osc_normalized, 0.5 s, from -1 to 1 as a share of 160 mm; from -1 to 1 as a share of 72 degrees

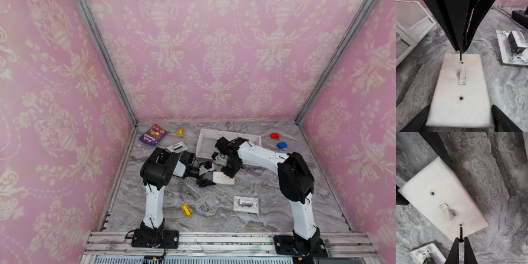R 297 -33 65, 0 0 -100, 80 -60 -1, 5. L 299 48 24, -3 -93 -37, -100 2 4, 71. Camera -134 88 897, 65 5 -76, 5 -100 -3

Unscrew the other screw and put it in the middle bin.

[0.279, -0.021, 0.215, 0.082, -0.075, 0.117, 1.00, -0.002, 0.001, 0.000, 0.000, 0.000, 0.000, -0.04]
